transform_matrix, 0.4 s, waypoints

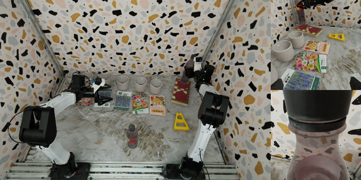R 625 -412 220, 96 23 -17, 23 -97 0, 60. L 375 122 219, 21 -95 -25, -98 -22 1, 94. Camera -138 -24 875, 63 -1 -77, 1 -100 2
right matrix: 0.166 0.229 0.959 0.625 0.041 -0.973 0.225 -0.412 0.985 0.002 -0.171 0.220; gripper: 0.060
left matrix: 0.068 -0.975 0.210 0.375 -0.236 -0.220 -0.946 0.122 0.969 0.015 -0.245 0.219; gripper: 0.094

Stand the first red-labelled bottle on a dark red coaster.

right matrix: 0.159 0.208 0.965 0.626 0.021 -0.978 0.208 -0.417 0.987 -0.013 -0.159 0.207; gripper: 0.038
left matrix: 0.069 -0.975 0.210 0.374 -0.236 -0.220 -0.946 0.122 0.969 0.016 -0.246 0.219; gripper: 0.095
